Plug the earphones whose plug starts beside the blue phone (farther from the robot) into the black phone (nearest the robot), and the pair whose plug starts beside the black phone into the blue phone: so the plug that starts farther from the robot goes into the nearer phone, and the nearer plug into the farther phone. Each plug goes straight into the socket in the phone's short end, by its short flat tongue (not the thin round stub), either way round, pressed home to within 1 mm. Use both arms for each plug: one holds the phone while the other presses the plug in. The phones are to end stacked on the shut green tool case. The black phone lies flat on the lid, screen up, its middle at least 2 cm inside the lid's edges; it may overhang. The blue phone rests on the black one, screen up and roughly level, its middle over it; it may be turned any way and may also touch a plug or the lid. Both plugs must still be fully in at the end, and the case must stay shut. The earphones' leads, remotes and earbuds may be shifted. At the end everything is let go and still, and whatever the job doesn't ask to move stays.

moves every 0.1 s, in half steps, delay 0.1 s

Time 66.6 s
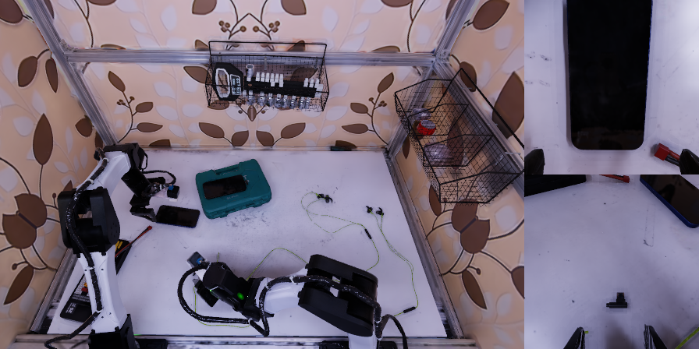C551 R456713333434555550560500580037 L416712389525597494486498401092

hold
R491510508 L496512501503500504495
R481520518 L491524504503502506495
R470530528 L492540503503502508500
R459538534 L493546505503502508500
R469534528 L495540505503502508500
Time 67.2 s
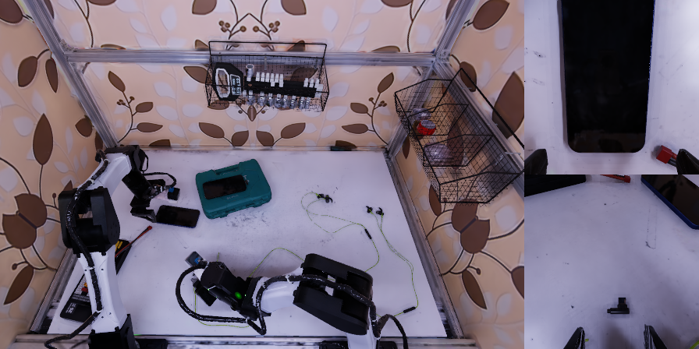C551 R454715334434556550560500580037 L415715389523597494486498401088

R477530520 L499534506503502506500
R484528511 L505532505
R483522509 L507526503
R487520508 L506520501
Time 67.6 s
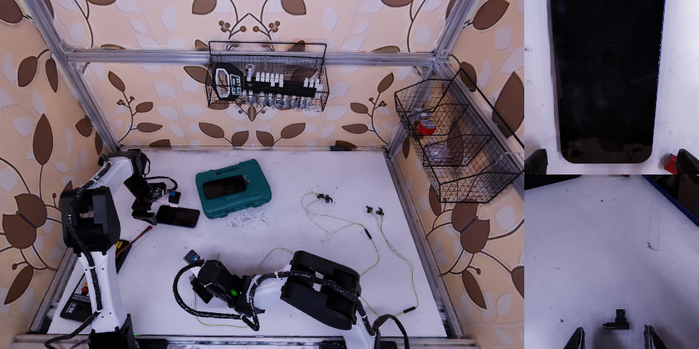C551 R452719337434556550561500580037 L415719389521598495485498401088

R489512508 L504522501
R489508508 L502526500
R489510508 L502522500
R489516508 L502522502
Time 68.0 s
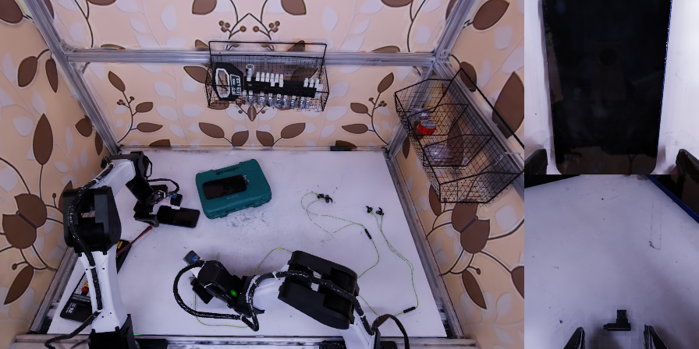C551 R451719337434556550560500580037 L415721389521598495485498401088

R493518507 L502520502
R496518503 L502520500
R498516500 L502516500
R498516500 L502512500
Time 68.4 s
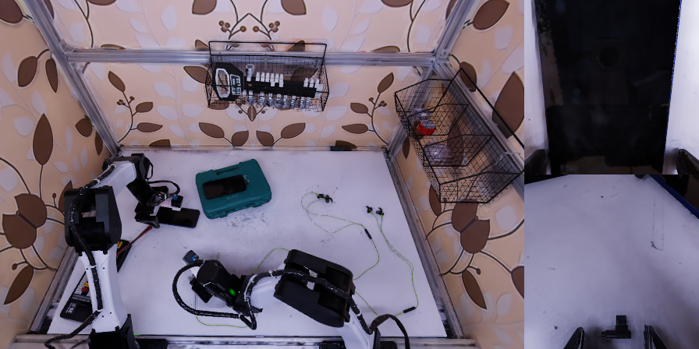C551 R450721338434556550560500580037 L415723390520598496485499401088

R498518500 L502510500
R500518500 L502510500
R500516500 L502510500
R500512500 L502510500
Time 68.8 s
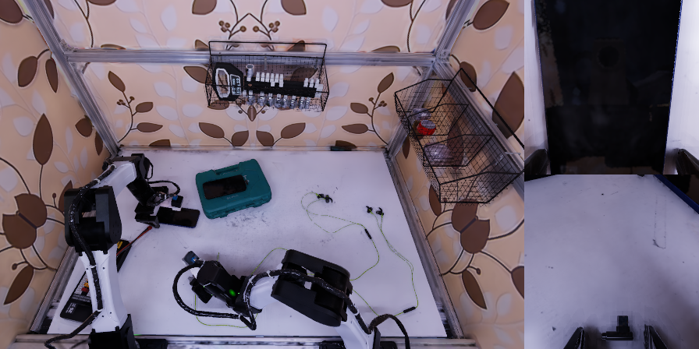C551 R450722338433555550560500580037 L415724390520598496485499401087

R502510500 L502510500
R502510500 L502510500
R502512500 L502510500
R502510500 L502510500
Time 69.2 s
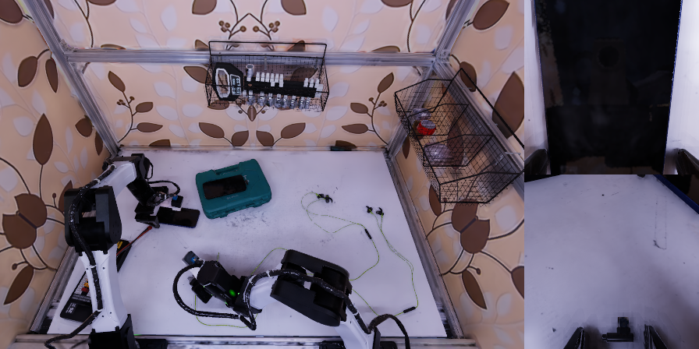C551 R450722338433555550560500580037 L415724390520598496485499401087

R504510499 L502510500
R504510499 L502510500
R504510497 L502510500
R504510497 L502510500
R504510497 L502510500
R504510497 L502510500
R504510497 L502510500
R506510499 L502510500
R504510497 L502510500
R506510497 L502510500
R506510499 L502510500
R506508497 L502510500500500500482
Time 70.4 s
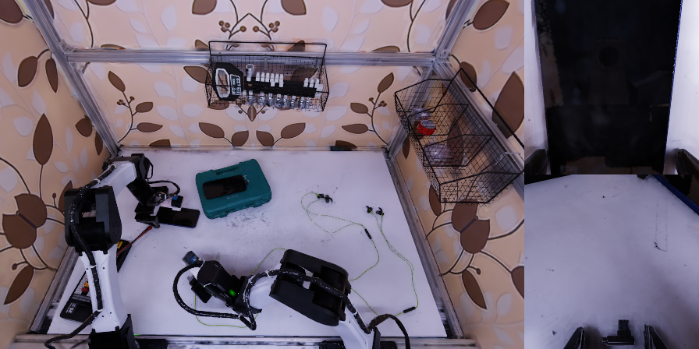C551 R449722338432554550560500580037 L415724390520598496485499401087

R508506497 L502510500500500500482
R508506497499502496492 L501510496498500500460
R508504497499502496492 L503508491498500500460
R508504497499502496484 L503508491498500500460
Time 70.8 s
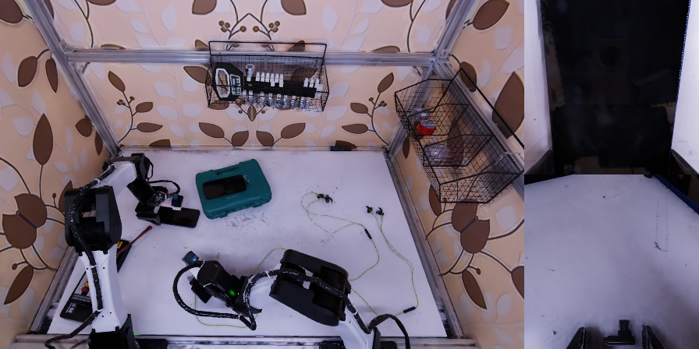C551 R449722338432554550559501581032 L415724391520598497485500401071

R510504498499502496488 L503508491496500501460
R510504500499502496493 L501508492
R510504500 L501508492
R510504500 L503508491
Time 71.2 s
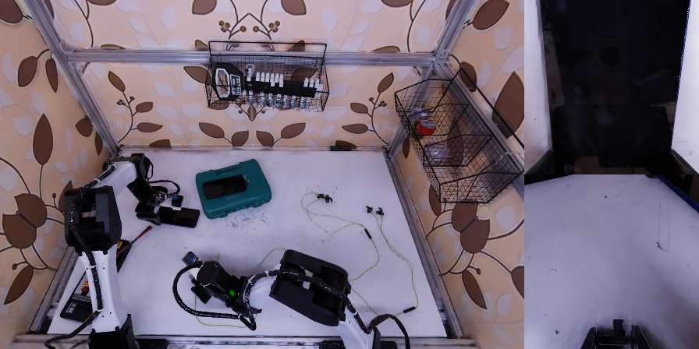C551 R449722338432554549559501581018 L415724391520598497485500401071

R510504500 L503508491
R510506498 L501480492
R508504499 L501452492
R510502500499502496482 L501452492
R508500501499502496482 L504456497
R506470501499502496484 L504468499
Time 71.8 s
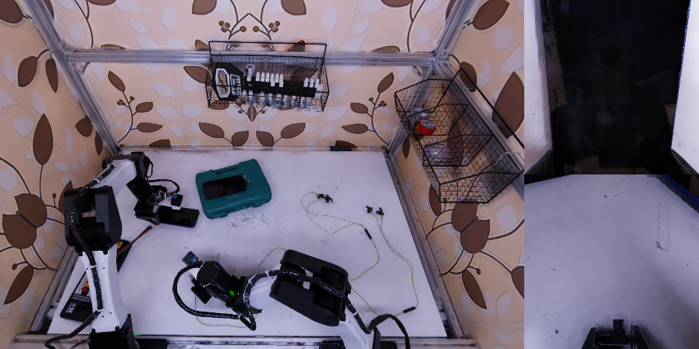C551 R449722338432555549559500581018 L415722390519598495485498401071

R506442499500502498484 L504472499
R502438500500500500484 L505472503
R490440502501500508490 L505472505
R477442506505498515490 L505474505
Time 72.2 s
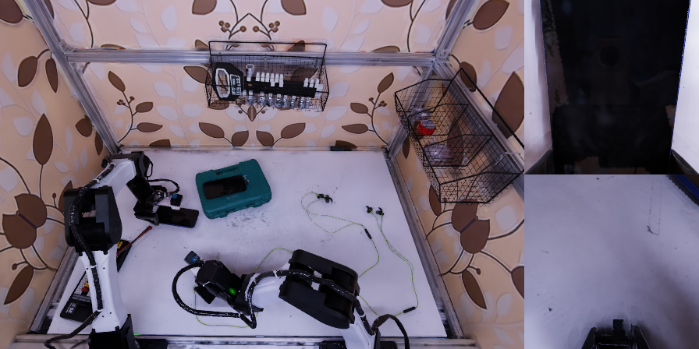C551 R454722337439562549560497580018 L415721389519598494485496401071

R469440508506498521490 L505480503506504497490
R467440508506498521490 L505486503504508497490
R467440508506498521490 L505492503504516497490
R467440508506498521490 L503496506504524497490
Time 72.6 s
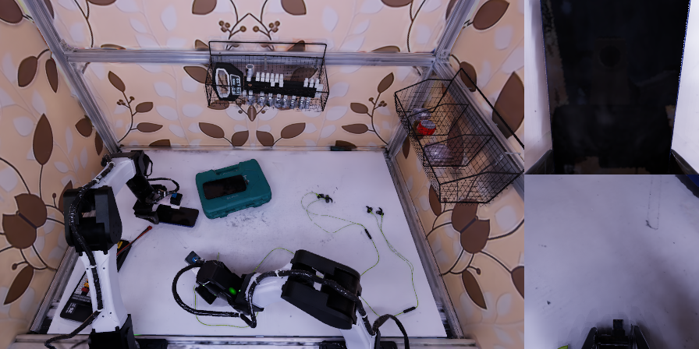C551 R455722336440564548560496580017 L415720389519598494484497401071

R467438518508496523490 L503502506504530497490
R469440528508494523490 L502512502502532498490
R475446543508492521490 L502520500500530498490
R479454553506490519490 L503528495496528499490
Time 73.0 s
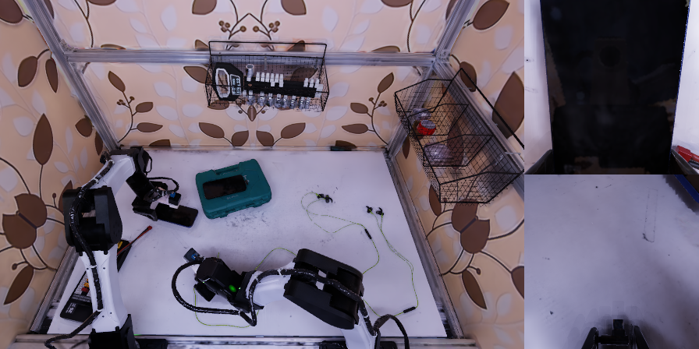C551 R454719338438561549560498580017 L415717391519598495472500404071

R481454562508484519490 L501528496496522499490
R478456569508480519490 L501526496496518499490
R479464577509476519490 L499524496496512499490
R480474579509474519490 L499526496496508499490
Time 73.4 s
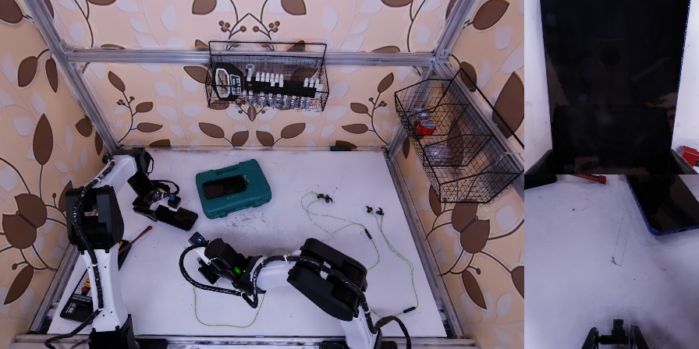C551 R455714352433557548558500582017 L415719391519598493463501407071

R479490553506476513490 L499526496496506499490
R480508548506474511490 L499528496496504499490
R481512550506474511490 L499532496
R478510536506478511490 L499532496
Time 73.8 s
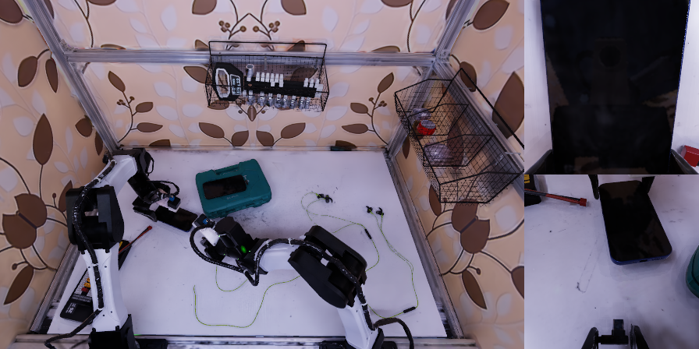C551 R456713361429554544553501585017 L416719391519598493461501408071

R483510542506480511490 L499536496
R483506540508480511490 L499536496
R478504535508480513490 L499536494
R479510528506482511490 L499536494496502503490
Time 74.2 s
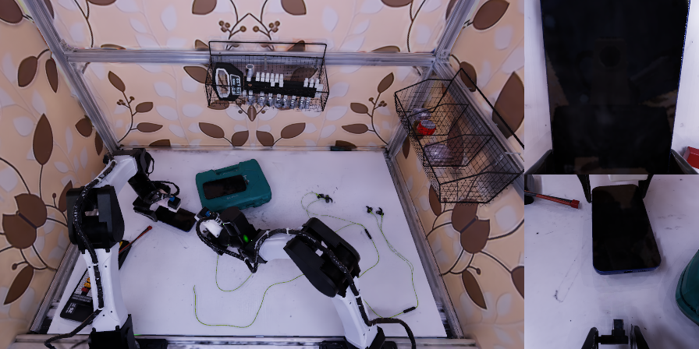C551 R456715369425552540548501588018 L415720391519598493461501408071

R480516524506486509490 L499536492497502505490
R477516518506488509490 L499534494497502507490
R476516513506490509490 L497528496497502507490
R477516508506490509490 L495524497
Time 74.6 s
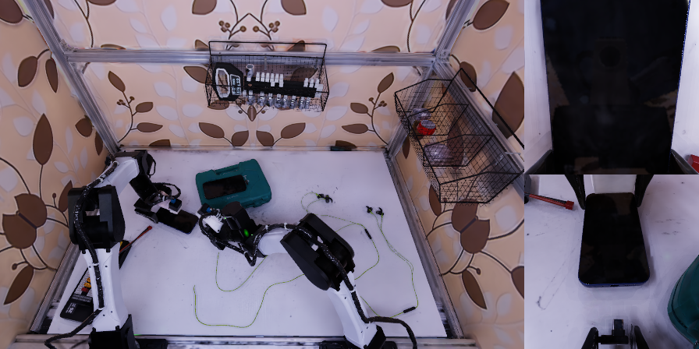C551 R455717372423551538544501590018 L416721391518598493460500408071

R477516508506492509490 L493522497
R479512510505492507490 L493522495
R479514510505494507490 L495520495
R479514508505494507490 L497518494
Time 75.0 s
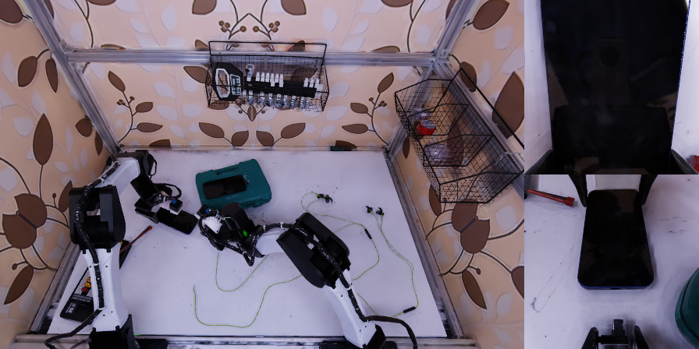C551 R453719373422551536543501590018 L416723391516598493460500408071

R483512507505494507490 L498512498
R485512505503494508490 L498512498
R484506503505494507490 L498510498
R485502505505494507490 L498508498
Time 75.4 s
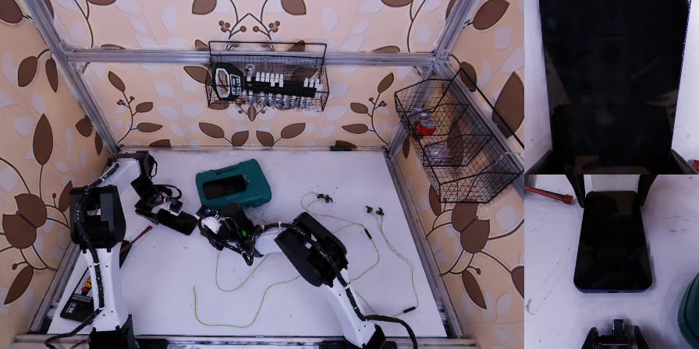C551 R453721374422551536543501590018 L416723390516598492460499408071

R487502504505496507490 L498506500
R487502504503496508490 L498504500
R490504502503496506490 L498504500
R492502499 L498504500
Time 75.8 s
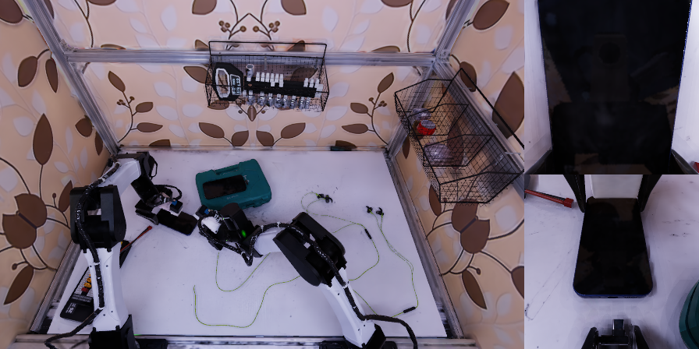C551 R452721374421549536542501591018 L416724390516598492460499408071

R496496501 L498504500
R496494503 L500504500
R498498500 L500504500
R500500500 L500504500
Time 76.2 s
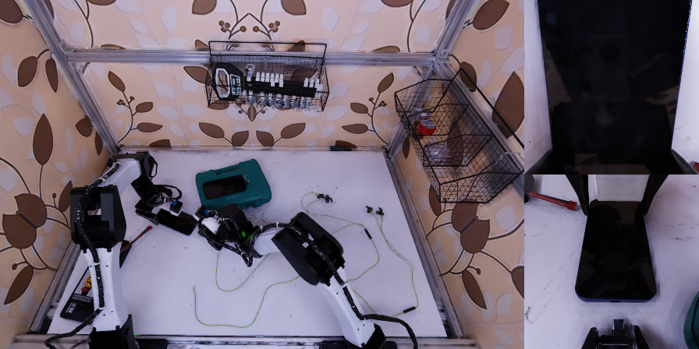C551 R451721374419547536541501591018 L416724390516598492460499408071

R502504500 L498504500
R502504500 L498504500
R502506500 L498504500
R502504500 L498504500
R502504500 L498504500
R502504500 L500504500
R502504500 L500504500
R502504500 L498504500
R502504500 L498504500
R502504500 L498504500
R502504500 L498504500
R502504500 L498504500
L500504500
hold
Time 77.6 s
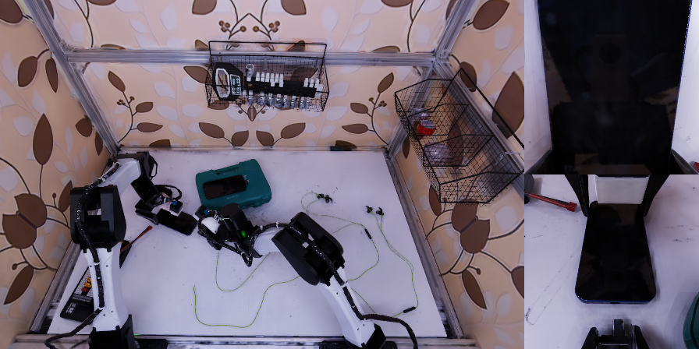C551 R451721374419547535541501591018 L416724390516598492460499408071

L498504500
L498504500
L498504500
R498500500
R494500501 L498504500
R491498504 L498504500
R487496504 L500504500
R486498503 L500504500
R488498502 L500504500
R490502502 L498504500
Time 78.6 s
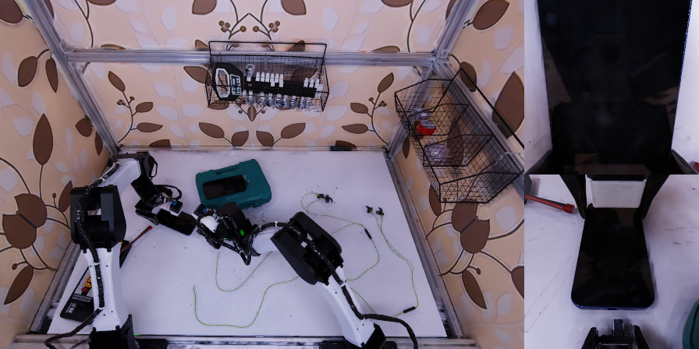C551 R450721375419547536541501591018 L416724390516598492460499408071

R492502501 L498504500
R492502501 L498504500
R494500499 L498504500
R495498497 L498504500
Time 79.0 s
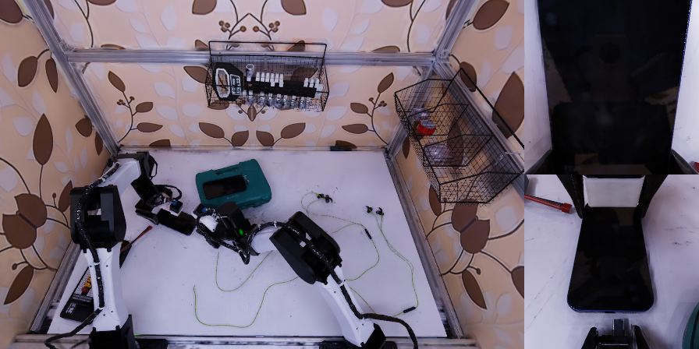C551 R449722376420548536541501591018 L416724390516598492460499408071

R495498497 L498504500
R495498497 L500504500
R495496497 L500504500
R495498497 L498504500
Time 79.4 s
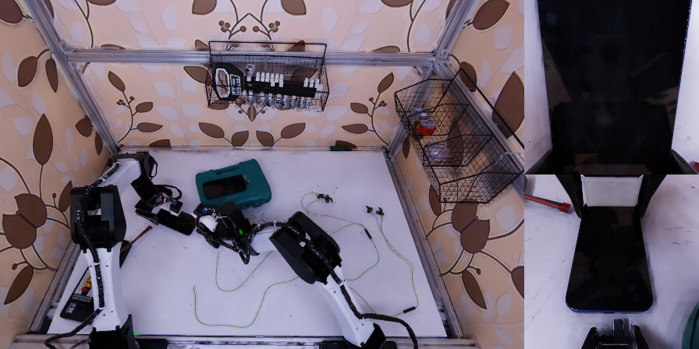C551 R449722376420548536541501591018 L416724390516598492460499408071

R495496497 L498504500
R498496498 L498504500
L500504500
L498504500
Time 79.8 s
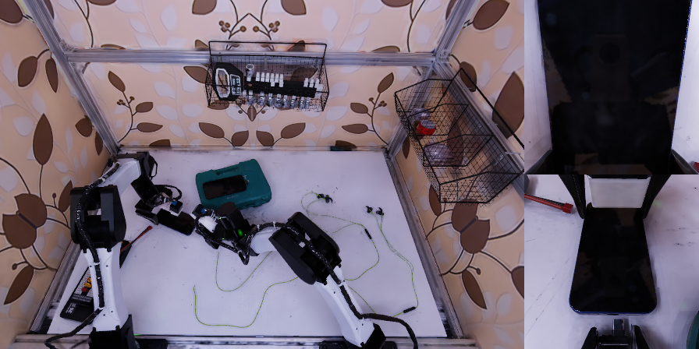C551 R449722376420548536541500591018 L416724390516598492460499408071

L498504500
R498500498 L498504500
R497504496 L500504500
R495504497 L498504500
R495506497 L498504500
R496506501 L498504500
R494506503 L500504500
R492504503 L500504500
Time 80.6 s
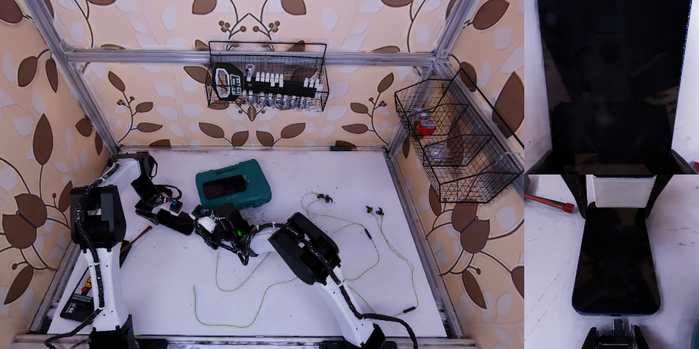C551 R448722375420548536541501591018 L416724390516598492460499408071

R492504503 L498504500
R492504501 L498504500
R490504502 L498504500
R484496501503496504490 L500506498
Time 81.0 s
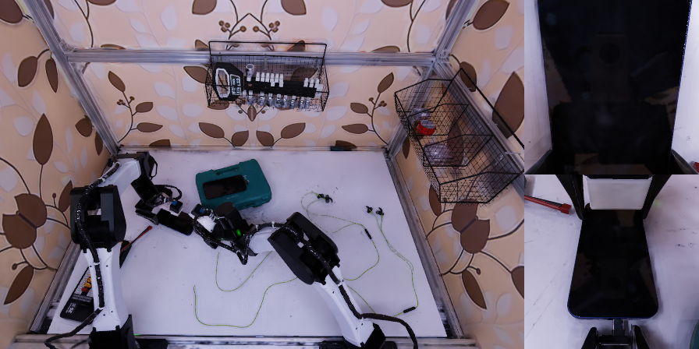C551 R448722376420548537542500591018 L416724390516598492460499408071

R478490502503496506490 L501506496
R474480501506494509490 L505508493498500498490
R471472497508494511490 L510510488495502497490
R471468497508494511490 L514510485493502497490
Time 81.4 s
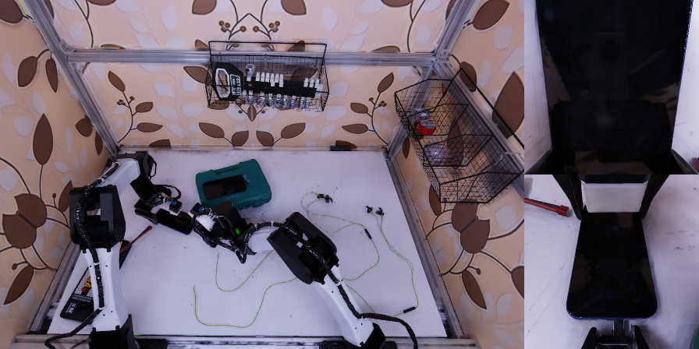C551 R447722377420548537542500591018 L415724391516599493461500408071

R469464496508492509490 L516510485493502495490
R465454496510492510490 L517512483491502496490
R461446497512492512490 L521512480491502494490
R457438496515490516490 L524514477489502494490
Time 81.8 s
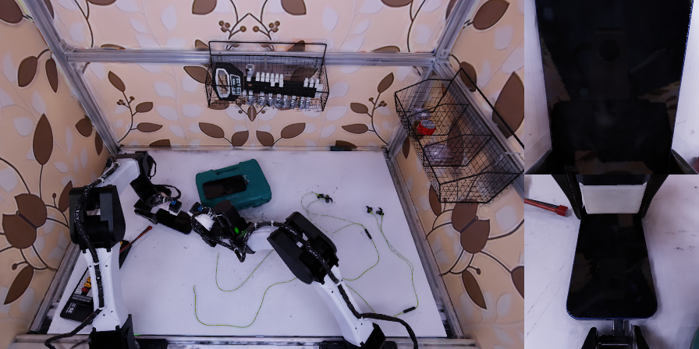C551 R446722377421549536542501591018 L414724391515599493461500408071

R453432496518490519490 L526516475488502492490
R453432496518490519490 L526516475488502492490
R452432494518490519490 L526516475488502492490
R458442495515490518490 L524512477489502494490
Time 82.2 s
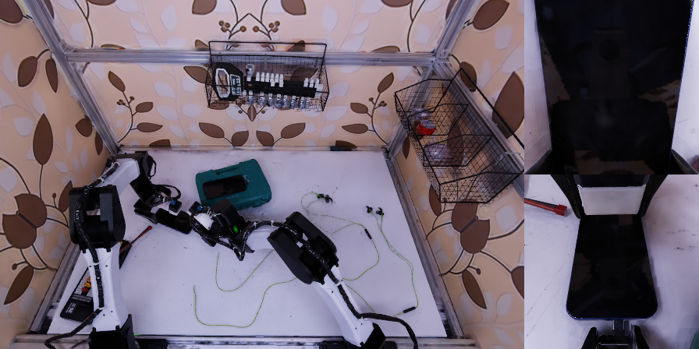C551 R446722378422551536542501591018 L414724391515599494461500408071

R465454496513492514490 L521512480491502494490
R469462496510492512490 L519510482491502496490
R471468495508492509490 L518508485493502495490
R473474495507494507490 L516508485493502495490
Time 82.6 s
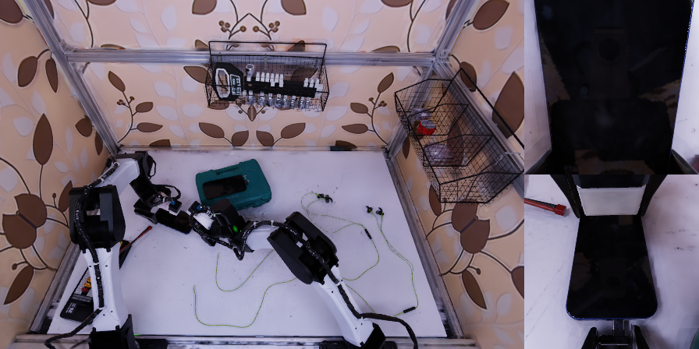C551 R446722378422551536543501591018 L414724391515599494461500408071

R475474494508494509490 L516506485493502495490
R477480494507494507490 L514506485493502497490
R479486496505494505490 L512506488495502497490
R483490495505494503490 L510504490
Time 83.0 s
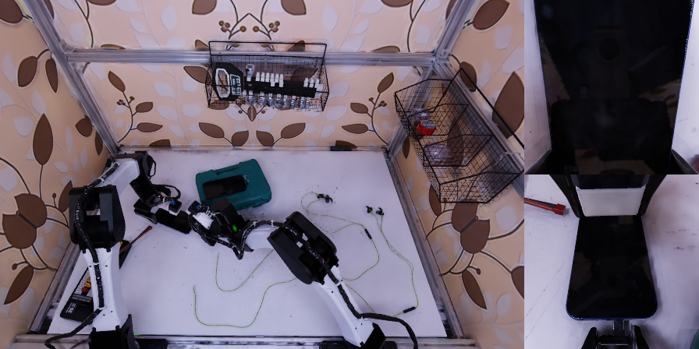C551 R446722378422552536543501590018 L414724391515599494461500408071

R485494495503496504490 L510504490
R485496495503496504490 L510502490
R485494495505496503490 L510502490
R485494495505496503490 L510504490
R485494495505496503490 L510502490
R485494495505496503490 L510502490
R485494495505496503490 L510504490
R485494495503496504490 L510504490
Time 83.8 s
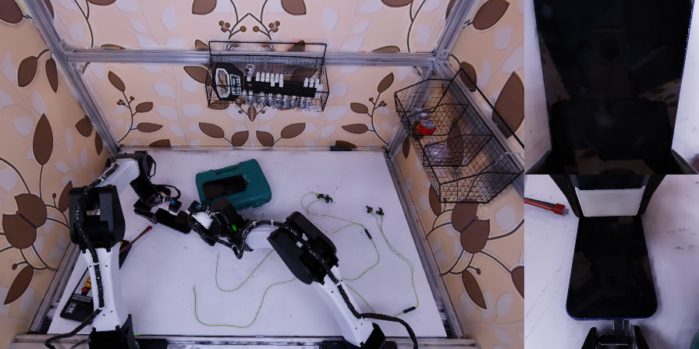C551 R446722378423552536543501590018 L414724392515599494461500408071

R487494494503496504490 L510502490
R487496494503494504490 L512504490
R489496494503496504490 L514504489
R489494494503496504490 L514504489495502497490
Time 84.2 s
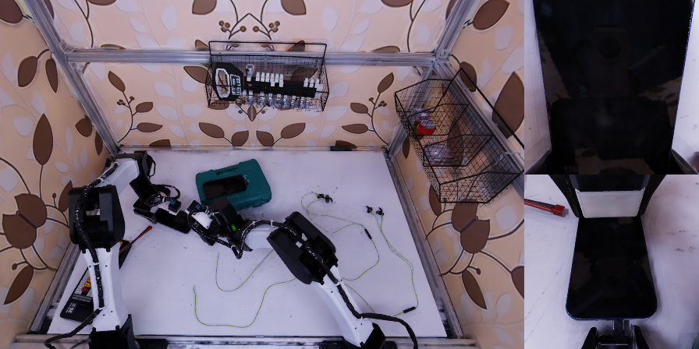C551 R446722378423552536543501590018 L413724392514599494461500408071

R489494494503496504490 L514504489495502497490
R491496494503496504490 L514504489495502497490
R496494491503496504490 L514502487495502497490
R502494489503496504490 L514502487495502497490
R506492487503496504490 L516504489495502497490
R509492484503496504490 L516504489495502497490
R509492484 L514502489495502497490
R510492486 L514504487495502495490
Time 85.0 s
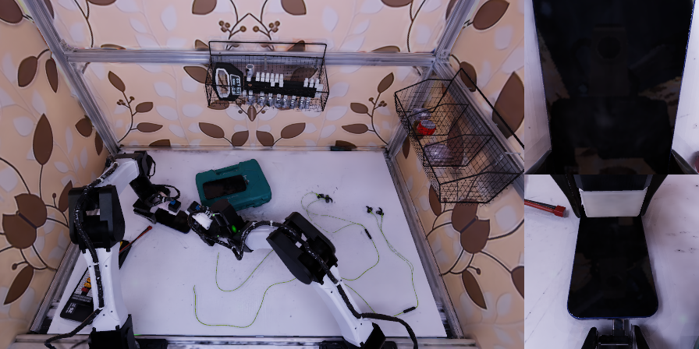C551 R445722377422551536542501591018 L413724392514599494461500408071

R511488494 L514502487495502497490
R514488499 L516504487495502497490
R516488501 L516502489495502497490
R517486503 L516502487495502495490
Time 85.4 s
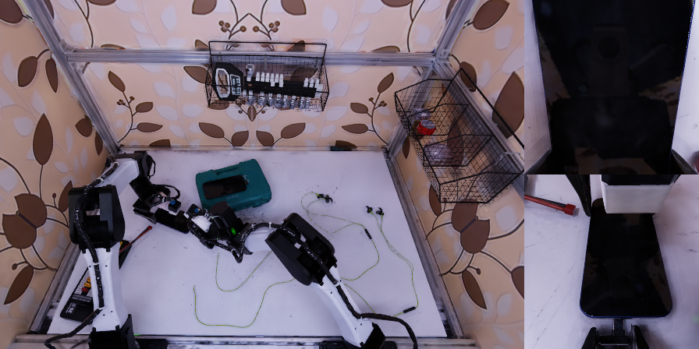C551 R445722375421551535541501591018 L413724392514599494461500408071

R513488504 L514504487495502495490
R509488503 L516504487495502497490
R507490505 L516502489495502497490
R507496503 L516502489495502495490
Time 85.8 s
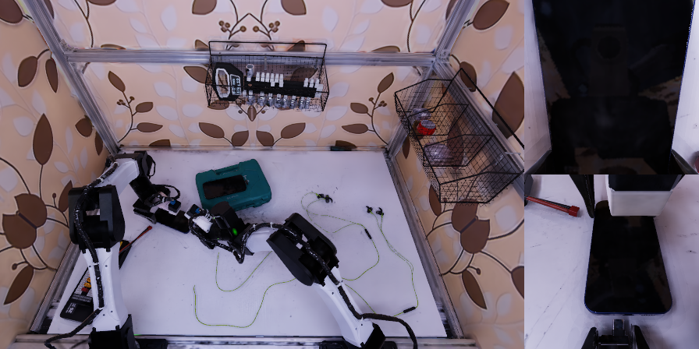C551 R445721375420550534540500592018 L413724392514599494461500408071

R504502501 L516502487495502495490
R502506500 L516502487495502497490
R502506500 L514502489495502497490
R500504500 L514502487495502495490
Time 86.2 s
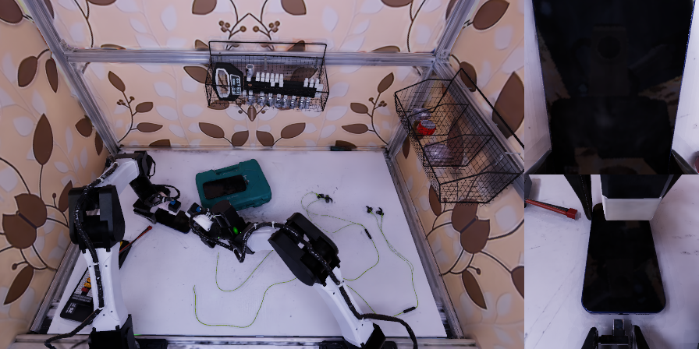C551 R446720375421550535540501591018 L413724392514599494461500408071

L514504487495502495490
L516504487495502497490
L516502487495502497490
R498502502 L514502487495502495490
R499502504 L514504487495502495490
R497504507 L516502489495502495490
R497504507 L516502489495502497490
R497504509 L516502489495502497490
R496506511 L514502487495502497490
R496506509 L514502489495502495490
R496506509 L516502489495502497490
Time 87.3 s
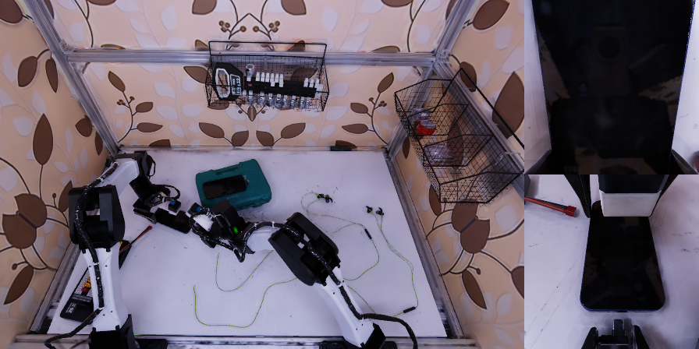C551 R446720376421551535541501591018 L413724392514599494461500408071

R495508507 L516502489495502497490
R495508505 L514502489495502497490
R495508505 L514502487495502495490
R495508505 L516502487495502495490
R495510505 L516502489495502497490
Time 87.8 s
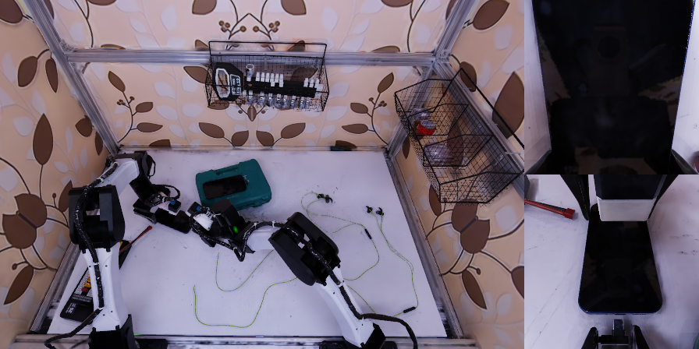C551 R446720376421550535541500591018 L413724392514599494461500408071

R498514502 L516502487495502497490
R502518500 L514504487495502495490
R502518498 L514504487495502495490
R502510498 L516502489495502497490
